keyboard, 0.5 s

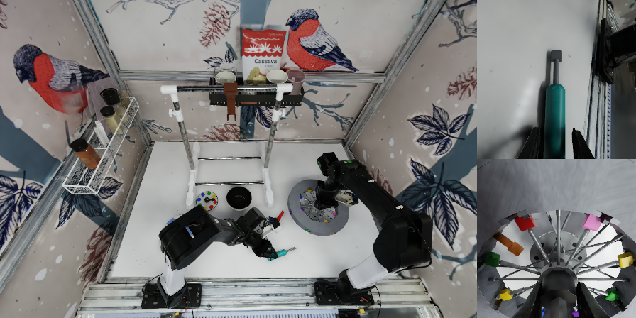R 341 763 395, -1 100 2, -14 2 -99, 32. L 149 872 231, 75 58 -32, 25 -70 -67, 28. Camera 894, 1 77 63, 100 -1 0

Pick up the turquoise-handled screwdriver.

R> x32 L> a4 r21 w6 i2
